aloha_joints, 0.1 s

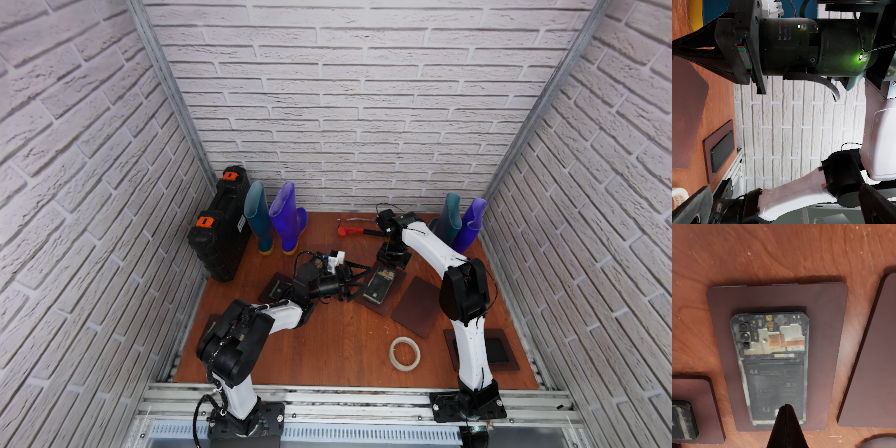R joints 20 128 115 -76 0 55, 411 -154 94, 0 0 -100, -58 -82 0, 0. L joints -32 103 46 56 48 -90, 313 -41 208, 17 -99 -1, 3 -1 100, 93. Camera -78 74 936, 64 -4 -77, -6 -100 1
[-0.564, 1.802, 0.803, 0.971, 0.830, -1.566, 0.99, 0.354, 2.234, 2.005, -1.327, 0.003, 0.968, 0.00]

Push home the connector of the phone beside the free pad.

[-0.564, 1.802, 0.803, 0.971, 0.830, -1.566, 1.00, 0.353, 2.243, 1.928, -1.237, 0.002, 0.950, 0.00]
